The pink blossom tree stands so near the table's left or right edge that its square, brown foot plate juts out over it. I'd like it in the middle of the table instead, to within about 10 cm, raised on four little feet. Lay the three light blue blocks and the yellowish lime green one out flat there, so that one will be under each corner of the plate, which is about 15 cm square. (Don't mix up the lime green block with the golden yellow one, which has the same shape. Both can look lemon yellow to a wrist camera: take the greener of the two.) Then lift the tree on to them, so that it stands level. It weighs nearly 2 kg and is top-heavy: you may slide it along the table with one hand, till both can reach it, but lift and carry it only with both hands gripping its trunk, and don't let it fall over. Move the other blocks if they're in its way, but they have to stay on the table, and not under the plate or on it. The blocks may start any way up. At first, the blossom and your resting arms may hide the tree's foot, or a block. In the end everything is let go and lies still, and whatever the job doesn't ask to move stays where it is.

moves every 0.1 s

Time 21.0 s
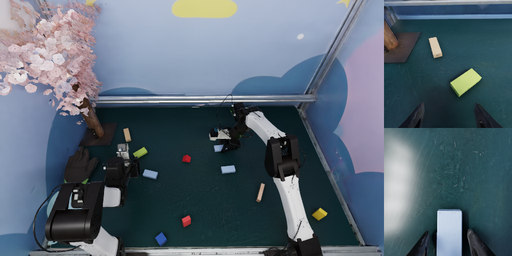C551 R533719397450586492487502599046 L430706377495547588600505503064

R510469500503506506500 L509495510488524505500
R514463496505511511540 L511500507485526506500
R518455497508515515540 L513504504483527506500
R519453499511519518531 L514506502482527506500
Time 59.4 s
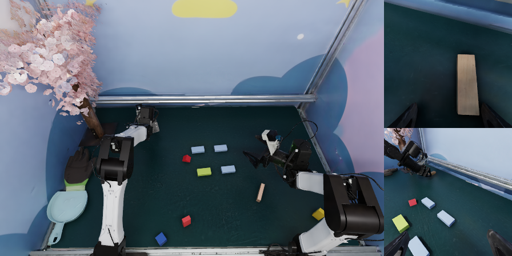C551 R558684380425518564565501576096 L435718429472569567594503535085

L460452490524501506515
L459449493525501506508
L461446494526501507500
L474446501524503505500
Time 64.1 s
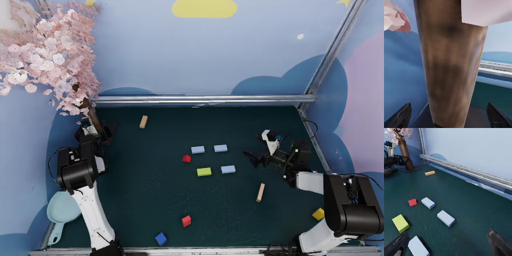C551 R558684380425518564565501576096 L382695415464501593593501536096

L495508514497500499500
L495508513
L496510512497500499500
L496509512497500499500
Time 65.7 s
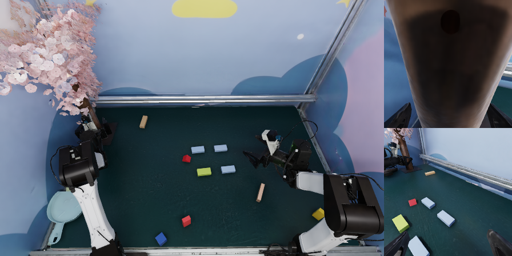C551 R558684380425518564565501576096 L380697421464504593593501536096

hold
L500499500500500500460
L500499500500500500460
L500499500500500500460
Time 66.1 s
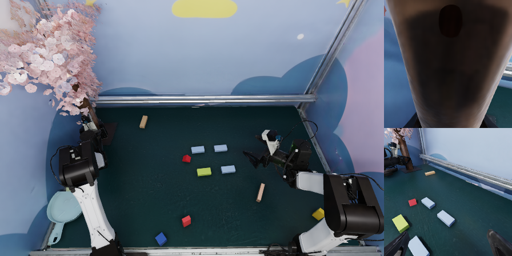C551 R558684380425518564565501576096 L380697421464504593593501536057

L500499500501500500460
L500499500501500500460
L500499500501500500460
L500499500501500500460
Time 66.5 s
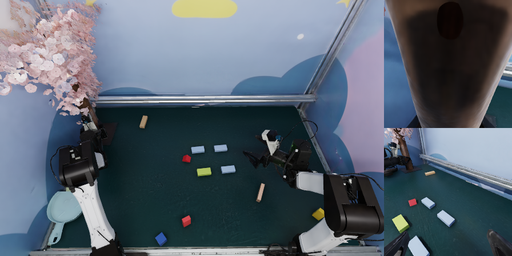C551 R558684380425518564565501576096 L380697421465504593593501535051

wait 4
L503499500
L505499500
L512500498500502500490
L517500496500503500490
L527500493500507500490
L538501491500510500490
L550501488500516500490
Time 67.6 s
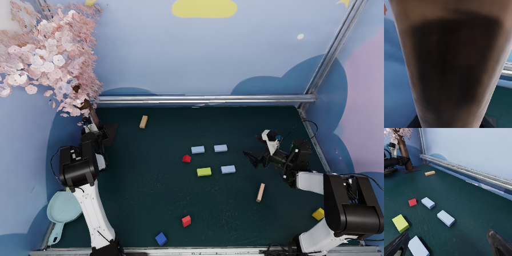C551 R558684380425518564565501576096 L382697419465502594594501535052

L560501487498521499490
L567501485498526499490
L571502484497530499490
R492500501500498500500 L574502482497533500490
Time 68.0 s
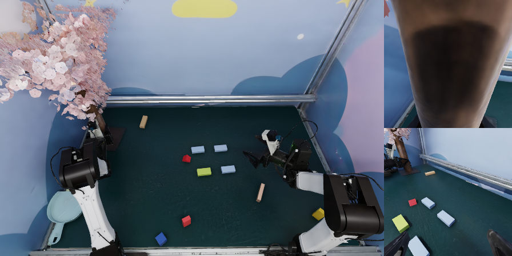C551 R558684380425518564565501576096 L392697414478501598598501522051

R484500501501497501500 L575502481497534499490
R470500502501494502500 L573502480497533499490
R459500504501492502500 L569502480497532500490
R458499506501492503500 L565502481497530500490
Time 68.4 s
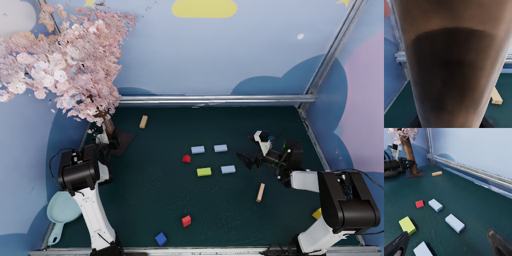C551 R549686379420517558559502581096 L404697409498500600600501502051

R458496508502492503500 L562502480497529500490
R459495509503492504500 L560502479496528500490
R456496509503492504500 L560502478496528500490
R468496507502495503500 L553502481497524500490
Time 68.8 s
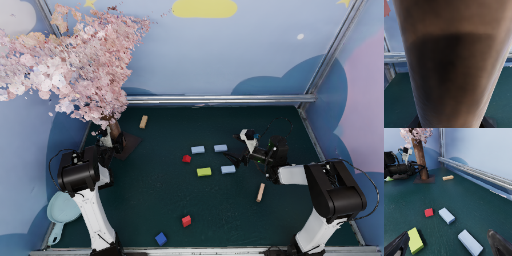C551 R535686380414514549549502587096 L413697405513500599599501487051

R468496506502495503500 L553502480497525500490
R465495507502494504500 L554501479497525500490
R457497508502492504500 L556501475497527500490
R465499505501494503500 L552501478497524500490
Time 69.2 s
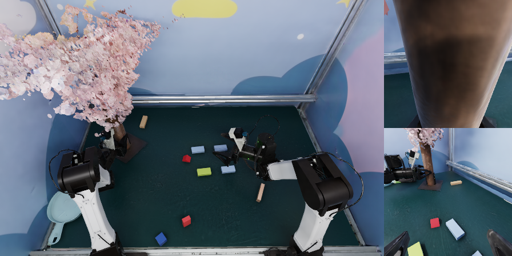C551 R523685381410511541542502591096 L419697402524500597597501476051

R466498504501494503500 L553501477497525500490
R464497505501494504500 L554501476497525500490
R457498507501492504500 L556501473497527500490
R465500504500493503500 L551501475497524500490
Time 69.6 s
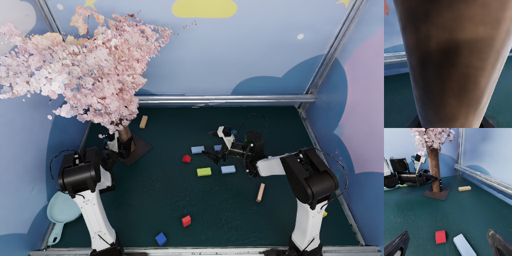C551 R513685382407508535535501594096 L425697400533500594594500467051

R465500503500493503500 L553501474497525500490
R463500504500493503500 L553501473497526501490
R456500505501491504500 L555501472497527501490
R464502501500492503500 L550501474497524501490
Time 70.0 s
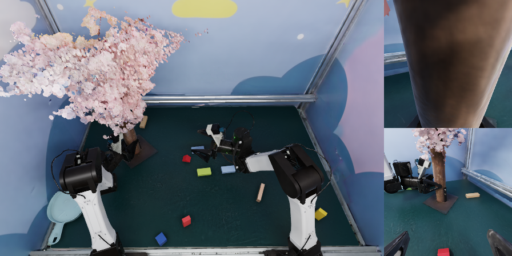C551 R500685383404505526526501596096 L433697397546500589589500454051

R464503499499492503500 L549501474497524500490
R463502500499492503500 L549501473497524500490
R456501503500490503500 L549501473497524500490
R465503500499492502500 L544501474497522500490
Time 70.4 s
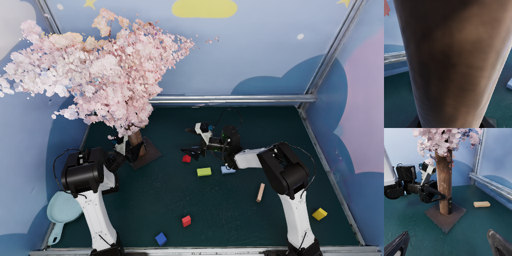C551 R488684384402501518518499598096 L439697394555500584584500445051

R467506498498492502500 L542501475497521501490
R471508498497493501500 L538501476497519501490
R471508501497493501500 L536501477497518501490
R474509500497494500500 L534501478497517500490
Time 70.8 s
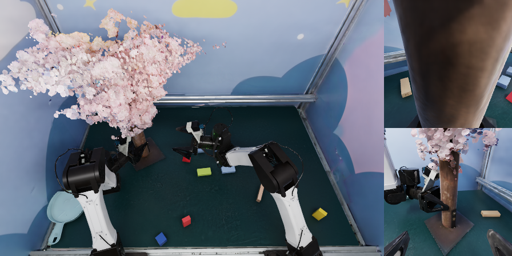C551 R480683385401498511511498599096 L443697393560501580580501440051

R477509498497494500500 L533501478497517500490
R481509498496495500500 L532501478497516500490
R484510498496496499500 L531501479497516500490
R486510498496497499500 L530501479497516500490
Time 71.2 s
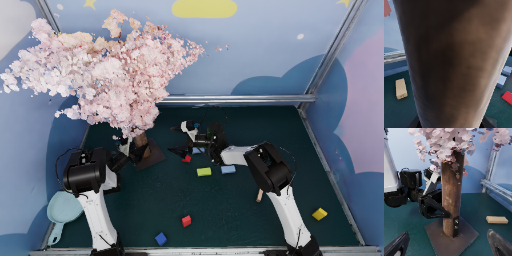C551 R475683385400497508508498600096 L445697392562501579579501438051

R486510498496497499500 L530500479497515500490
R486510498497497499500 L530501480497515500490
R486510498497497499500 L530501480497515500490
R488511498496497499500 L529500480497515500490
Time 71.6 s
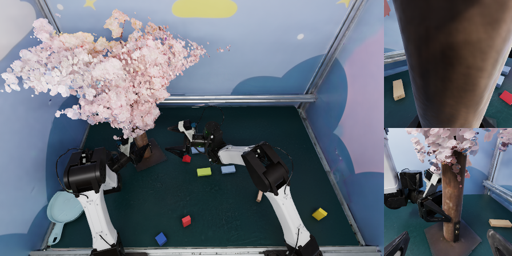C551 R472683385400496505505498600096 L446697392563501577577501437051

R491510498496498499500 L528500480497515500490
R493510498496499499500 L527501481497514500490
R494510498497499499500 L527500481497514500490
R494510498497499499500 L527500481497514500490
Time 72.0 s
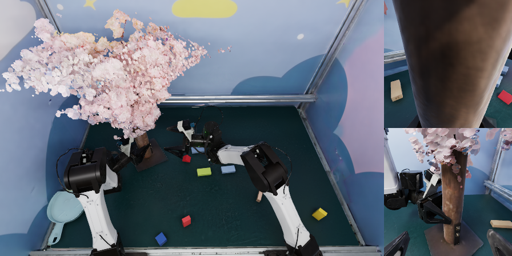C551 R472683385400496505505498600096 L447697392564501577577501436051

R495510498497499499500 L525500482497513500490
R495508498497499499500 L519501485498511500490
R497505499 L510501490498507500490
L501500495499503499490
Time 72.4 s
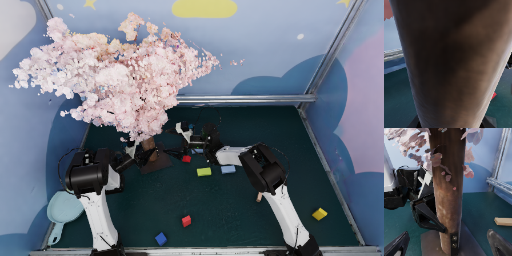C551 R470686384400497504504501600096 L454697387573502568568501427051

L496500500
L495500501
L495500502
L495500502
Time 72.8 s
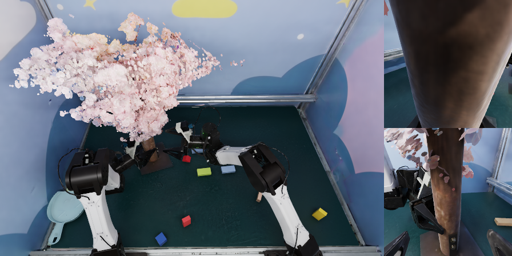C551 R470686384400497504503501600096 L455697387574502567567501426051

L495500502
L495500502
L496500502
L497500502
R492499501 L499500501499499500490
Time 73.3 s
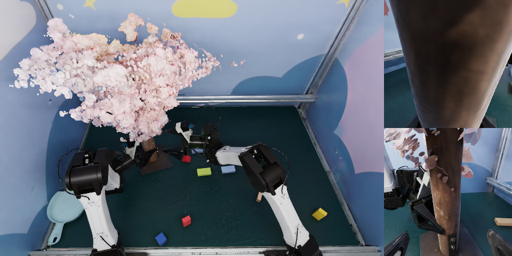C551 R470686384400497504503501600096 L455697386574502567567501426051

R484499500 L502499501500500500490
R473498500 L502499501
R468500498 L501499501
R471502499
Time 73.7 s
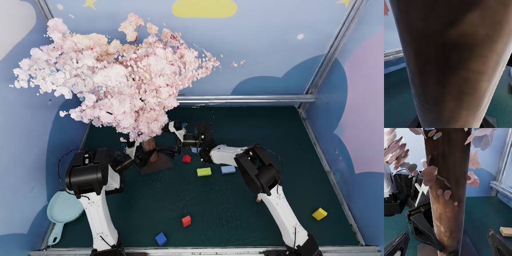C551 R463684384400496501501500600096 L455697386574502567567501426051

R476504502499502498500
R482505505499503498500
R484504506499503498500
R487504505499503499500
